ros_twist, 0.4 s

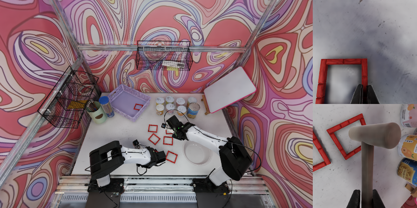R 317 -138 91, 52 -11 -84, 79 -32 53, 12. L 176 125 18, 49 39 -78, 58 -82 -4, 7. Camera -101 17 896, 63 0 -78, 0 -100 1

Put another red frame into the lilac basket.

right_twist: {linear: {x: 0.000, y: 0.000, z: 0.000}, angular: {x: 0.00, y: 0.00, z: 0.00}}
right_gripper: {position: 0.000}
left_twist: {linear: {x: 0.046, y: 0.007, z: 0.109}, angular: {x: -0.02, y: -0.01, z: 0.00}}
left_gripper: {position: 0.000}
